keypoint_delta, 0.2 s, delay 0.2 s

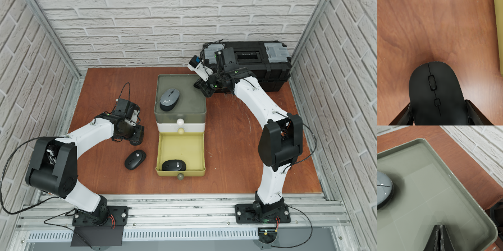R 23 686 597, -63 65 42, 54 -3 84, 0. L -248 854 462, 8 94 33, 99 -3 -17, 62. Camera 908, -1 86 51, 100 2 0

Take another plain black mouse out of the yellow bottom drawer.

R495509498499504489498505489 L505522511511487519522492526
